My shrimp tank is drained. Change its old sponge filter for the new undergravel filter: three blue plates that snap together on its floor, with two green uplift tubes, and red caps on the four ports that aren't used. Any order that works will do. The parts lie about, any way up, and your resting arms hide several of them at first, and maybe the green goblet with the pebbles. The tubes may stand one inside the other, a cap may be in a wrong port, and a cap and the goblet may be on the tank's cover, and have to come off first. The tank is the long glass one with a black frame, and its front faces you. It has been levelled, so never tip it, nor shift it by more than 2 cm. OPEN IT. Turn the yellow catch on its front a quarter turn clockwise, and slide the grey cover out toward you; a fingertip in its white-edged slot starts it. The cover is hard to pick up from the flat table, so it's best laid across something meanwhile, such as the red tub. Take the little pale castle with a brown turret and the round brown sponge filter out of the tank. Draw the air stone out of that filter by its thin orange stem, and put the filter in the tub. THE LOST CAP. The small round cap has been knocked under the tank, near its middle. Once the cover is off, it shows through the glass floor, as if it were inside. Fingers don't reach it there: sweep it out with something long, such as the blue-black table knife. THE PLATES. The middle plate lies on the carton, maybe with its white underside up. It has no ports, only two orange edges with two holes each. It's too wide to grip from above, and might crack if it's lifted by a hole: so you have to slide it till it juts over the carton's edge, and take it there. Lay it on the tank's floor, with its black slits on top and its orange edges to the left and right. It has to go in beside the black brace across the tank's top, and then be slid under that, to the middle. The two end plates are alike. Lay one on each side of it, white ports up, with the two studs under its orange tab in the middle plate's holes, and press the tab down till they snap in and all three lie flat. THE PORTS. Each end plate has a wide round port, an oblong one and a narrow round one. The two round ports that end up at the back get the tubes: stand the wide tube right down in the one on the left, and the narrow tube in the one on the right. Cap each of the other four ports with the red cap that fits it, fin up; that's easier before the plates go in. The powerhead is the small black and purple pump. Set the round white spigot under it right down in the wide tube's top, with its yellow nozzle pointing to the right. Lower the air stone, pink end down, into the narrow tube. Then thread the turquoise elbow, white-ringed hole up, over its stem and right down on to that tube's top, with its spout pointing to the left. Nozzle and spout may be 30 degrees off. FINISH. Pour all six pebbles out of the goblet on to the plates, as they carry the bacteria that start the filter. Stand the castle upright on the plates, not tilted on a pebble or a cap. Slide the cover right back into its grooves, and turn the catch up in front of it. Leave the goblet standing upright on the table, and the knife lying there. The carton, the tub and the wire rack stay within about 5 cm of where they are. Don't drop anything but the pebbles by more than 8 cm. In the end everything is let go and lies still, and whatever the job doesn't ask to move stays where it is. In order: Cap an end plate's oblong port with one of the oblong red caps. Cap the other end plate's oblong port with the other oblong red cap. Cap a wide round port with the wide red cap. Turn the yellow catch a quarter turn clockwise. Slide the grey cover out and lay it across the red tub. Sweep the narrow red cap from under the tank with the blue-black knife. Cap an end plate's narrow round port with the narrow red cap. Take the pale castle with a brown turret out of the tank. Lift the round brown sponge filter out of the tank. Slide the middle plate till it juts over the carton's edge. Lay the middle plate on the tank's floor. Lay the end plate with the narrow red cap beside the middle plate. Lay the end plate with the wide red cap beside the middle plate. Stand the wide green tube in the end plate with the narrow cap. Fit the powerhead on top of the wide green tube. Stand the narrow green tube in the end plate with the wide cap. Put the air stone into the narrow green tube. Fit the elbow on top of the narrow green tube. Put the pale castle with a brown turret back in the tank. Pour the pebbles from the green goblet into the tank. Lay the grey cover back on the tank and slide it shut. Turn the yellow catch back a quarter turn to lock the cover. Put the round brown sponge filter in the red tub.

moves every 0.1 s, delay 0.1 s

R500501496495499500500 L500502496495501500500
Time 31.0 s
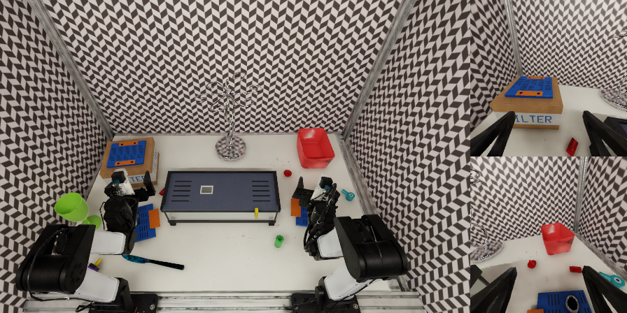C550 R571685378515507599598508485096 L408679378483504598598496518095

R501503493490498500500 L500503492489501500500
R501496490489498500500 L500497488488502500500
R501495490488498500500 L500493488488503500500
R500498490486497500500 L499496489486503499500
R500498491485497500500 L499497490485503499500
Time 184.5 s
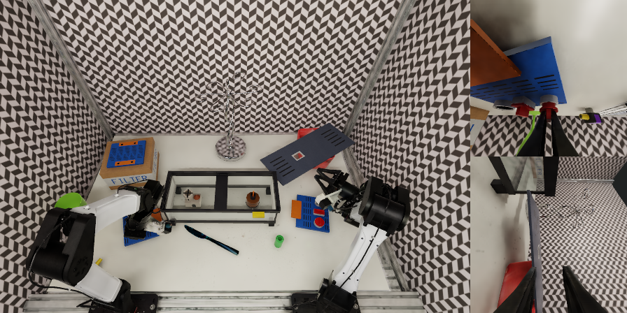C550 R574690389423500563499400499039 L408714339455589499505502400005

L496510501500502493500
L496511500500502496500
L496512500
L496514499
L496514498
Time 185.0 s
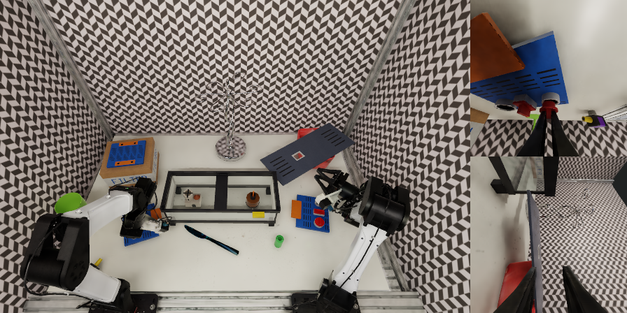C550 R574690389423500563499400499039 L408713340461592500504502400005

L496514498
L496514498
L496514498
L496514498
L496514498
L496514498
L496514498
L497507497
L498501497499500500500
L497496497
L496491499500498499500
L496492500
L496494501
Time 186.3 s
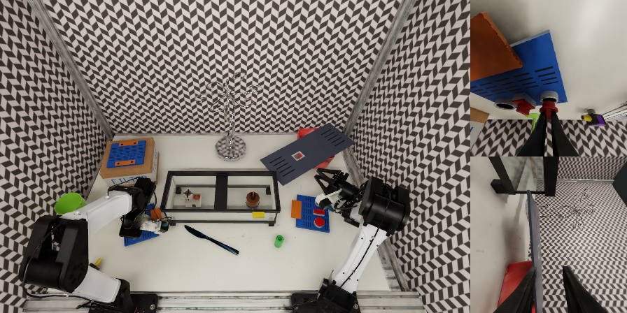C550 R574690389423500563499400499039 L408712339461592500504502400005

L497499500
L497500499
L497500500
L497500500
L498500501
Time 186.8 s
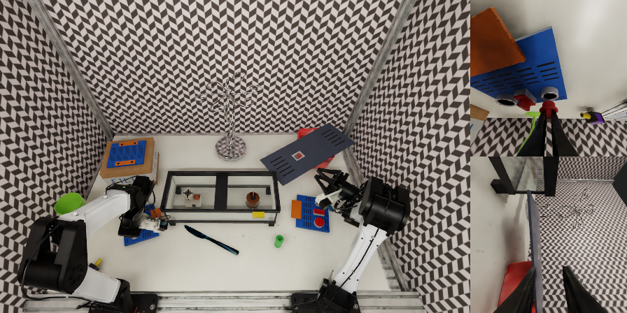C550 R574690389423500563499400499039 L407711339462592500505502400005

hold
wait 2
L500500500501500506500
L500500500501499511500
L501502498500498514500
L503505497499499515500
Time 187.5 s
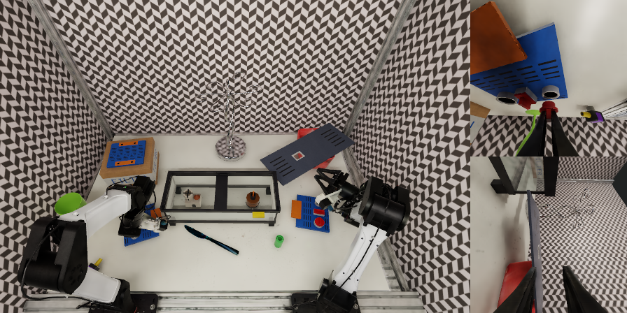C550 R574690389423500563499400499039 L407711340459591501505503400005

L500504497499498512500
L498502498500498509500
L496500498500498506500
L496500498499499505500
L497501498499499504500
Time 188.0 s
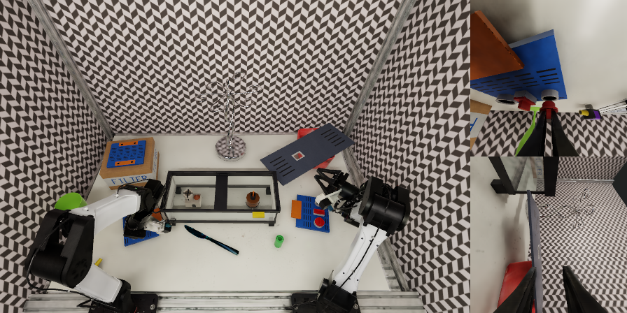C550 R574690389423500563499400499039 L408712339451587500505503400005

L498501498499499504500
L499501499499500503500
hold
hold
hold
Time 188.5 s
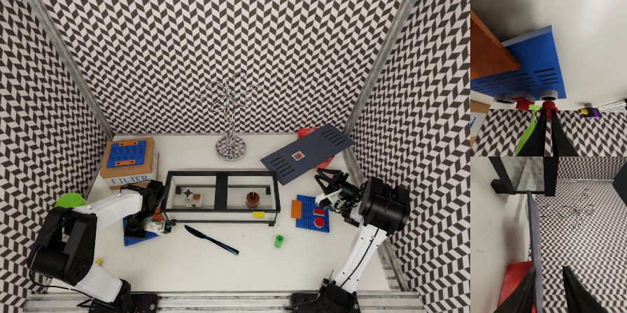C550 R574690389423500563499400499039 L408712339448585499505503400005

L500502500
L500505500
L500506500
L500507500
L500506500
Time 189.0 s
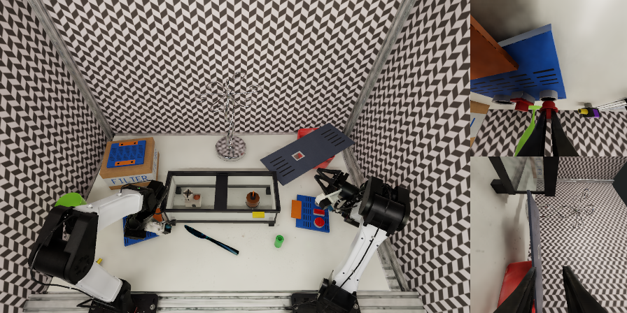C550 R574690389423500563499400499039 L407712339447585499505502400005

L500505499
L500505499
L500505498
L500505498
L500504498
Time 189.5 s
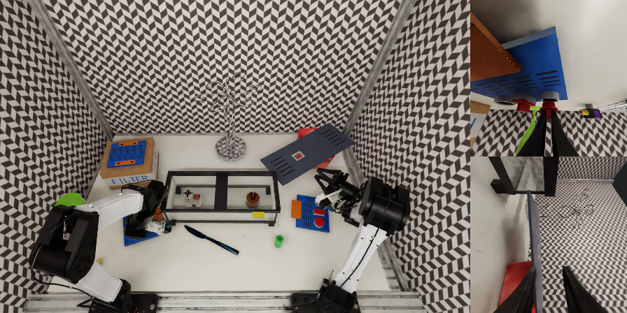C550 R574690389423500563499400499039 L408713339448585499505503400005

L500504498
L500503498
hold
L501501499
L503502499
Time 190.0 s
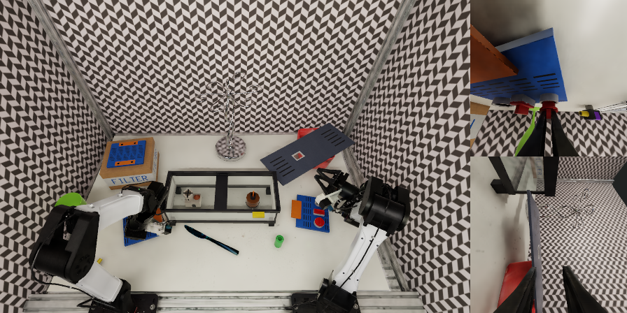C550 R574690389423500563499400499039 L408713339447585500505503400005

L504502499
L505502499
L505501499
L505501499
L504500499
L503500500
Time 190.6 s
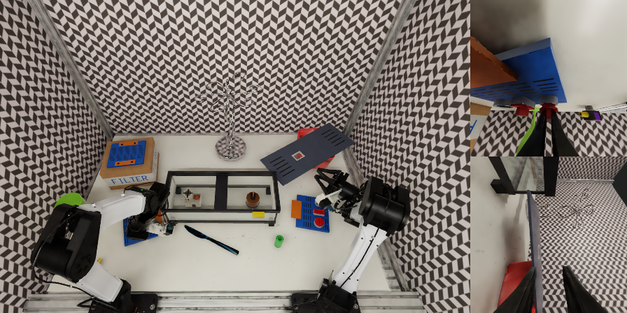C550 R574690389423500563499400499039 L409714339447585500504503400005

L503499500
L502499499
L502499500
L502499500
L502499500
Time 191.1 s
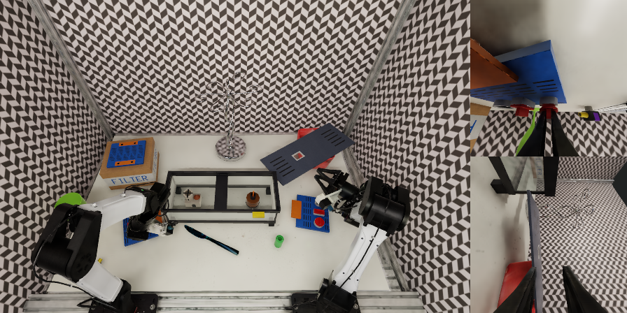C550 R574690389423500563499400499039 L409714339447585500505503400005

L502499500
L502499500
hold
hold
L501500501500500495500
L501502501499501490500
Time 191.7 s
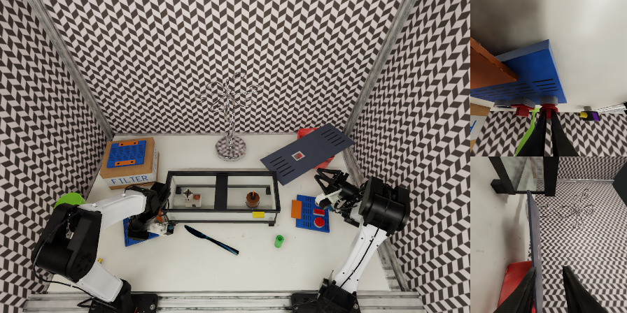C550 R574690389423500563499400499039 L409714339448585499505502400005

L499502502500501488500
L498501504502501487500
L496502504503502490500
L495505503503502492500
L495505503503502495500
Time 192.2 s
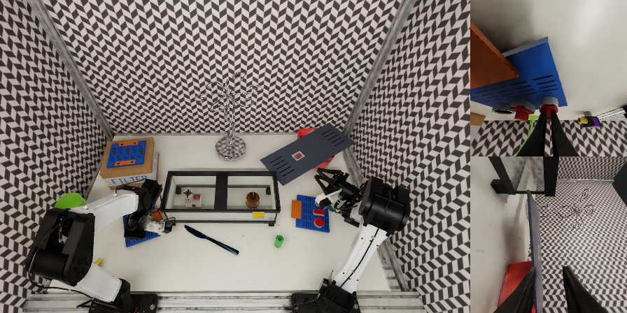C550 R574690389423500563499400499039 L409715338459591497507500400005

L496505502502502498500
L496506502
L496506502
L496506502
L495506501
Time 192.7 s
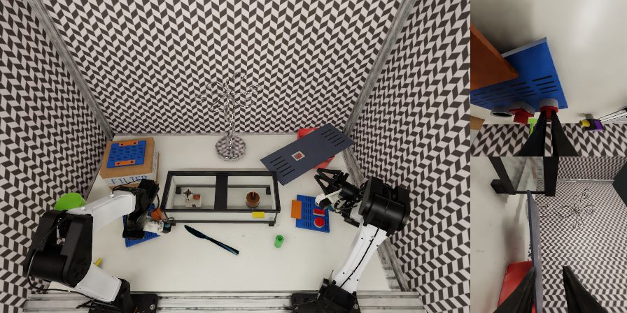C550 R574690389423500563499400499039 L409715338462593497505499400005

L495506501
L495506500
L495506500
L495506500
L495506500
L495506500502500501514
L495506500502500500511
L496505501502500500507
L496505502
L496505502
L496505502
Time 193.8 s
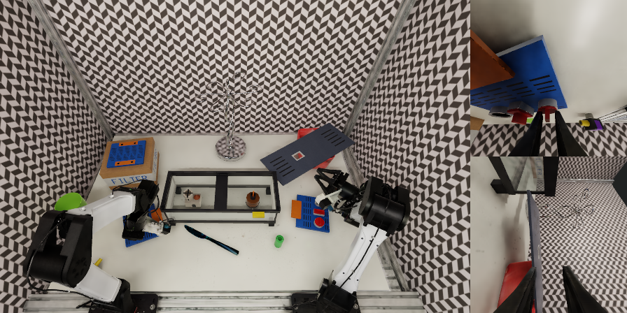C550 R574690389423500563499400499039 L409716338462592497505499400016

L496489498500500501500
L495473494499499501500
L495454495
L496439497
L497435496
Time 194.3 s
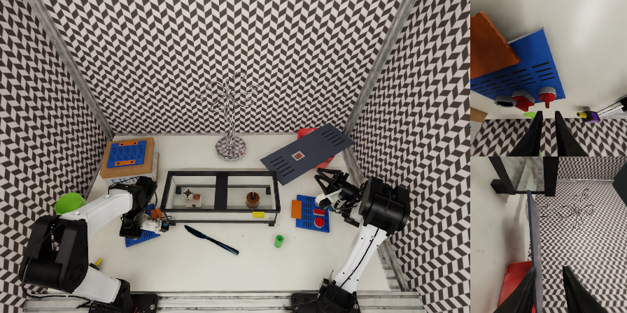C550 R574690389423500563499400499039 L409708339462592498505500400016

L497437492
L506450494496499498538
L515460498497499496538
L535470510497500491521
L553477521497501488500
